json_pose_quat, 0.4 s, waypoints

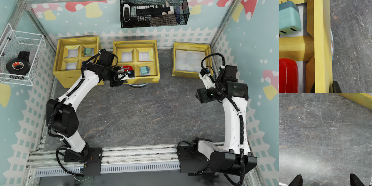R 241 -319 239, 40 11 -91, 27 -96 0, 57. L 366 71 183, 22 -56 -80, -96 0 -27, 14. Camera -121 2 979, 45 -1 -89, -2 -100 0
{"right": {"position": [0.241, -0.319, 0.239], "rotation": [0.028, -0.968, -0.136, -0.210], "gripper": 0.057}, "left": {"position": [0.366, 0.071, 0.183], "rotation": [0.113, 0.641, -0.699, 0.295], "gripper": 0.014}}

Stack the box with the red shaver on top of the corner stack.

{"right": {"position": [0.241, -0.320, 0.239], "gripper": 0.056}, "left": {"position": [0.389, 0.096, 0.226], "rotation": [0.049, 0.750, -0.581, 0.312], "gripper": 0.013}}
